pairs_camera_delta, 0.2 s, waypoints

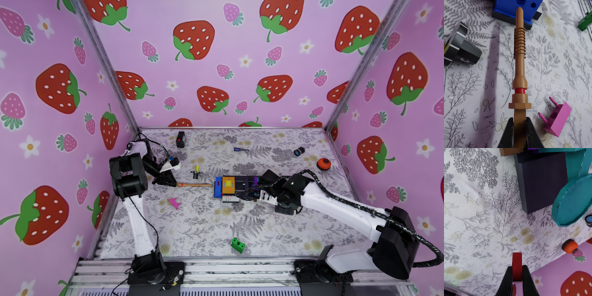R 248 210 804, 24 30 92, 18 -95 26, 10. L -223 166 944, 71 63 32, -2 47 -88, 12. Camera 883, 0 -64 -77

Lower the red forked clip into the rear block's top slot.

R: position x=-35 y=-35 z=+4 rotation rx=+11.0 ry=-0.7 rz=+11.0 grip=-10 | L: position x=+0 y=+0 z=+0 grip=-12
